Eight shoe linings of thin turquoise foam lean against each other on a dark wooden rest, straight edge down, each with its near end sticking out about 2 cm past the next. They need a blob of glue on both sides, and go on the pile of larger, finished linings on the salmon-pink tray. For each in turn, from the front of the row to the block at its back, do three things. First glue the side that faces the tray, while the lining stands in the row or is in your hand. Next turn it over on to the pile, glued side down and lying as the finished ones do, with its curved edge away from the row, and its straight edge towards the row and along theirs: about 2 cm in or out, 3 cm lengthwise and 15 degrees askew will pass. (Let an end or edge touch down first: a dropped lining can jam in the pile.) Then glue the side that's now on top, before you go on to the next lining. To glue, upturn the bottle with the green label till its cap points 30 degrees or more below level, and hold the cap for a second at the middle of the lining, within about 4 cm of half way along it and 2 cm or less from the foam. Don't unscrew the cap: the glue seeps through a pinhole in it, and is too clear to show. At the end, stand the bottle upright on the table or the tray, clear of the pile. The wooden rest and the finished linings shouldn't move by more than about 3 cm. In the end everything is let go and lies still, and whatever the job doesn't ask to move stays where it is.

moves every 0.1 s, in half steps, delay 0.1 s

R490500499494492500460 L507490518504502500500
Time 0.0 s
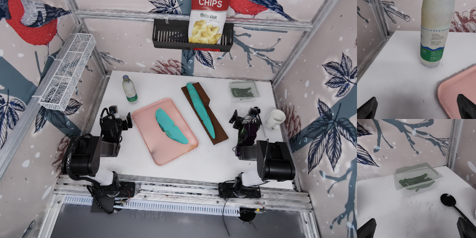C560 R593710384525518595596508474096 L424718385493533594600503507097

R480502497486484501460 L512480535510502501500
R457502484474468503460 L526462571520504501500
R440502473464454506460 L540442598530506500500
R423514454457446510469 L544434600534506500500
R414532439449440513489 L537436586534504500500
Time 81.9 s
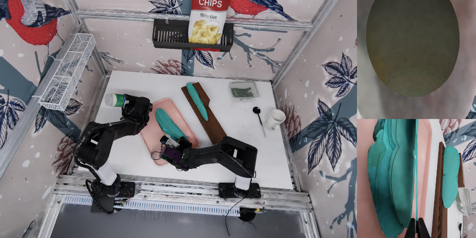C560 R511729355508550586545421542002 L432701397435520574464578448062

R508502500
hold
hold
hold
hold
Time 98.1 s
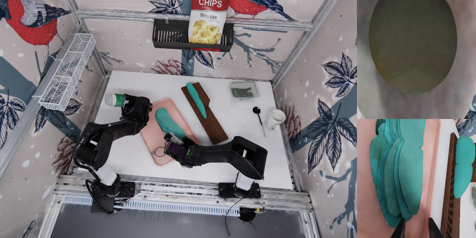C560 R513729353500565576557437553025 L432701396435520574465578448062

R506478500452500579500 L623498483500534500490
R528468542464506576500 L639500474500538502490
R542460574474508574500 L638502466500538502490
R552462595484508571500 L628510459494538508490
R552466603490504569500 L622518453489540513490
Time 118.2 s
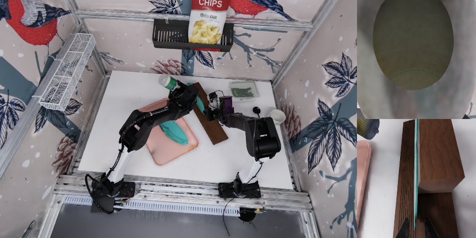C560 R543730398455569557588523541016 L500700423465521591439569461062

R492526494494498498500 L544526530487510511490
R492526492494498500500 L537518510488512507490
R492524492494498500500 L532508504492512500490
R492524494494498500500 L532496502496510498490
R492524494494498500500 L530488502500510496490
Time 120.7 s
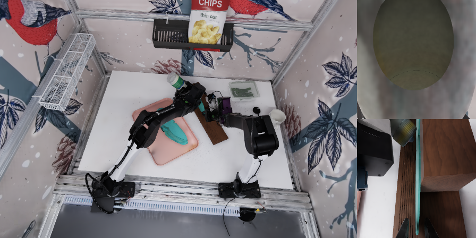C560 R542734397454570554588525541016 L508707428470527592432562460062

R500500500500500498489
hold
hold
hold
hold
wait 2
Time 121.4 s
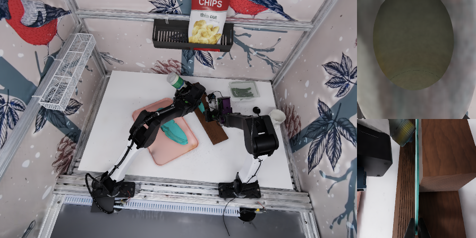C560 R542734397455571554588525541003 L508707428470527592432562460062

R500496500
R500492500
R500488500
R500482500
R500484500
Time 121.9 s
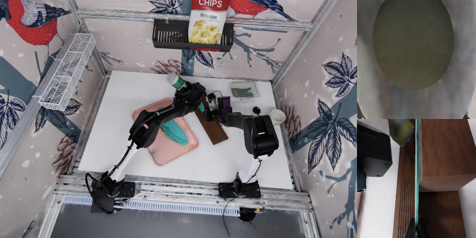C560 R542734397455571554588525541003 L508706428470527592432562460062

R500484500
R500484500
R500484500
R500484500
R500484500
R500484500
R500486500
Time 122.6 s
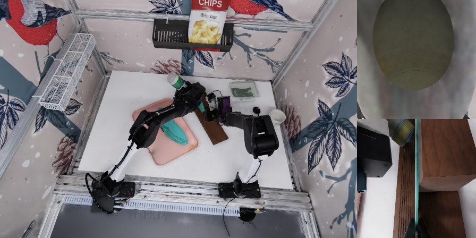C560 R542733397455572553588525540002 L508707428470527592432561460062

R500486500
R500490500
R498492500
R498496500
hold
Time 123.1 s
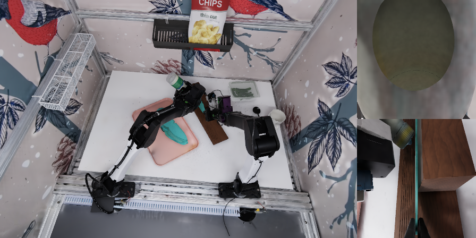C560 R542732397456572554588524540002 L508707428469526591432561459062

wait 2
L484484507504496498490
L465468512508490498490
L423448512514480493490
L387424512520470491490
R503492488501502488500 L348414503521464489490
R511484475502506472500 L327408496525460487490
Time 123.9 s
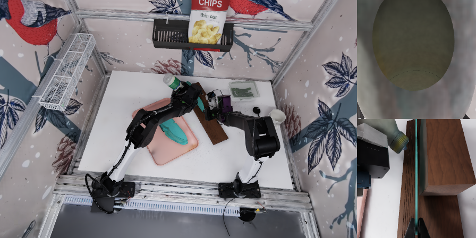C560 R541730398454569555587523543002 L500706428466527590434561457062

R499470454511508451500 L324422476525460487490
R490464436520508435500 L334436461525460487490
R483482421524508427500 L345458447521464489490
R489500418526510422500 L350472440520466491490
R497516420525514418500 L356482432518468491490
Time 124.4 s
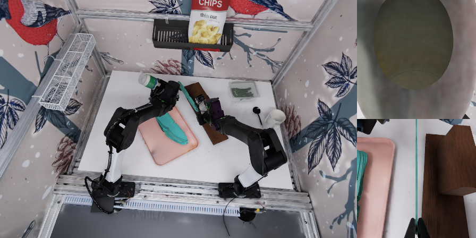C560 R530719387467569565586493550002 L469698421453524585446568451062

R500518424527516418500 L356484428520468491490
R500512424529514418500 L359488422520468491490
R502506426533514418500 L365492418520468491490
R500508426535514418500 L388494426518470493490
R494514428535512418500 L404496435516474495490
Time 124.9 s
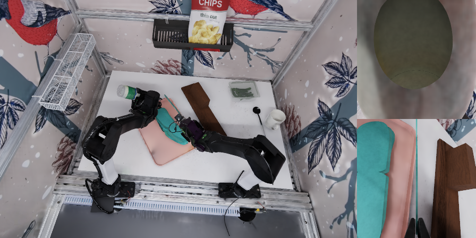C560 R517719367490564576570450551002 L444700404443523579456573447062

R489516443532510430500 L429496454516478495490
R486510457531510446500 L444496465512480497490
R501516482524512465500 L463494482510482499490
R510528497517512477500 L473492490508484502490
R523530509511512483500 L478492493508486502490
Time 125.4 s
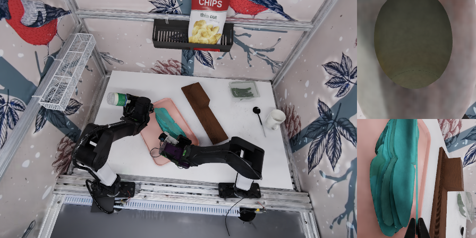C560 R508724354503554584547425546002 L435701397440522577462576448062

R525526511509512487500 L476494493506486504490
R525518509509512487500 L476494493504486504490
R527516508507512488500 L478494493504486504490
R528516506507510488500 L480494493504488504490
R528514506507510488500 L484496495502490504490
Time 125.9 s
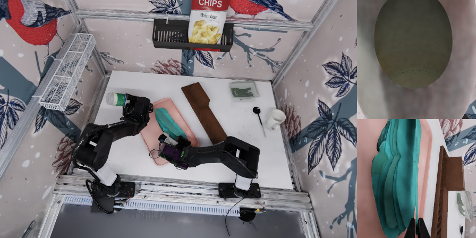C560 R508726355505553585546424545002 L434700397438520576463578449062

R528514506507510488500 L490500497500494502490
R528512506507510488500 L496504498
R526512507505510488500 L500506500
R522508505503508490500 L502506502
R514504503502504494500 L502506502
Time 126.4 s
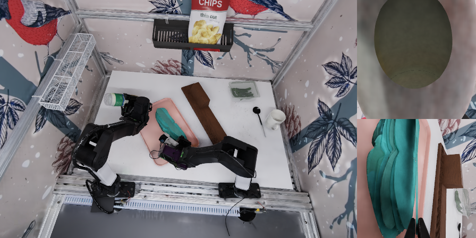C560 R510727355509550586545421542002 L432699396435518573465578449062

R508502502 L502506502
L502506502
L502506502
L502506502
L502504502
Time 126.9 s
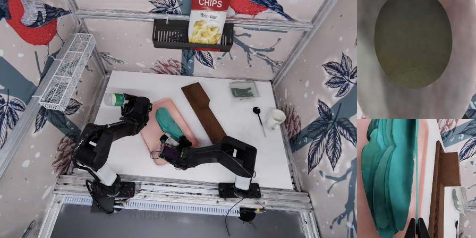C560 R511727355511549586544420540002 L432699396434519573465578448062

L502504502
L502502502
L504502504
L502502504
R498498500500500498523 L502502504
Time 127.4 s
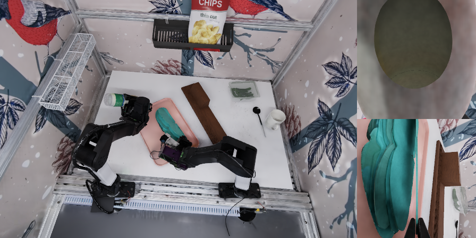C560 R511727355511549586544420540002 L432700396434519573464577448062

R498494500500500500523 L504500504
R496496498492500508512 L502500504
R494498496487498519500 L502500502
R492496492476500535500 L502498502
R491490490469500548500
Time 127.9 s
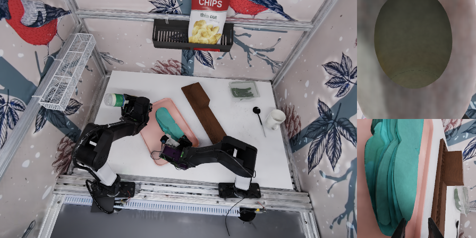C560 R512729354510553584543422545024 L432700396435519573464577448062

R487484487461502562500 L524498501502506500490
R489486481458500569500 L548498499502512500490
R495486478454500571500 L588498491502524500490
R499484478454500575500 L625496485502534500490
R526472501462504578500 L641496474502538500490
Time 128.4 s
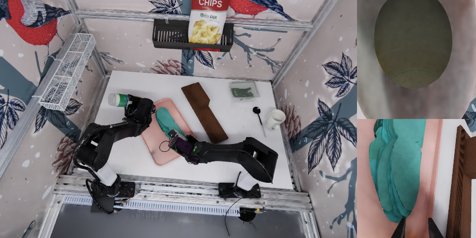C560 R516728352493572569565451558024 L440700395440520578460577450062

R551462519473508580500 L638496468500538500490
R572464536480510579500 L628506461496538506490
R573466544484508579500 L620514455491538511490
R573474548490506577500 L582528463483532521490
R573476550494504576500 L548540471478526529490
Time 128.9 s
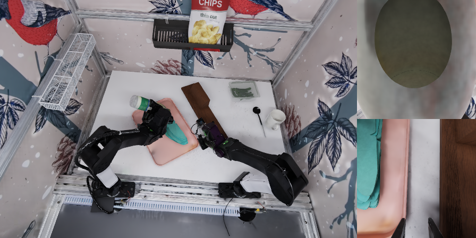C560 R538726358473576559588494548024 L468701388464520591447576462062

R555482543500498566500 L517542481476516531490
R536482540505494558500 L499542486478510531490
R510488529509488544500 L495536486482508527490
R497494522510488531500 L495530488485508521490
R485484515513488521500 L495524488489506517490
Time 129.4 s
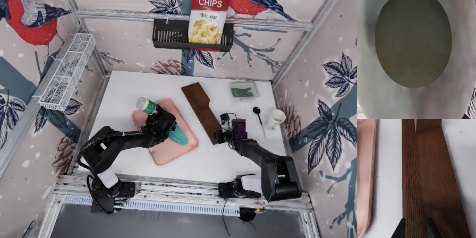C560 R555731365458570558590526534024 L472706386470526592435564460062

R481476515515490515500 L493522488489506515490
R481470515515490511500 L493520488491504515490
R485472515512492507500 L493518488493502512490
R487476513510494507500 L493516488495502510490
R489478513510494505500 L491514490495500510490
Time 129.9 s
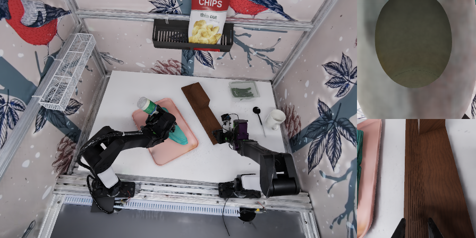C560 R554731365453567558588530537024 L473707386471528592432561460062

R491480513510494505500 L491514490495500510490
R495484510508496504500 L491514490494500508490
R496488508 L492512492496500506490
R498494504 L494508494
R500496504 L496502496
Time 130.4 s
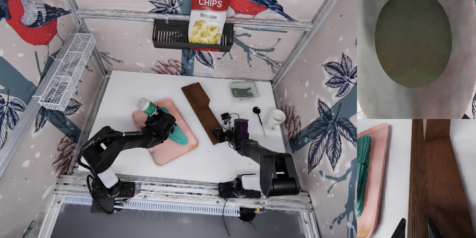C560 R553728366449563559586531541024 L472709385471529591429558459062

hold
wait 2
L500496500
L500496500
L500496500
L500496500
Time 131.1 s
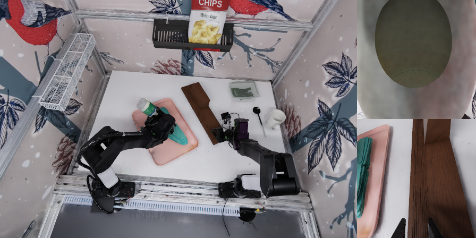C560 R553728367449562559586531541024 L471710384470529591429557459062

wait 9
L500482504509494489490
L500466508519490479490
L491450513532482456490
L481440515543474437490
L463446516546470421490
L447456513547468413490
